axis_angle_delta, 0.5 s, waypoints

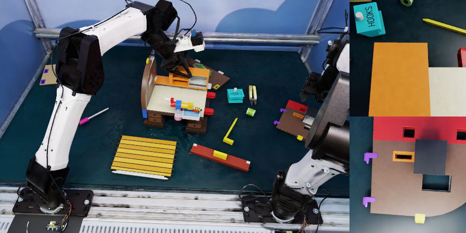R 267 -425 152, 35 -12 -93, -45 -89 -5, 57. L 394 -53 155, -10 -68 -72, -99 14 0, 38. Camera -296 -34 686, 67 3 -74, 4 -100 0

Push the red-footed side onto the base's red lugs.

right position: 1.0 -2.3 -0.8; rotation: -0.23 0.76 -0.60 4.4; gripper: 5.8
left gripper: 0.0
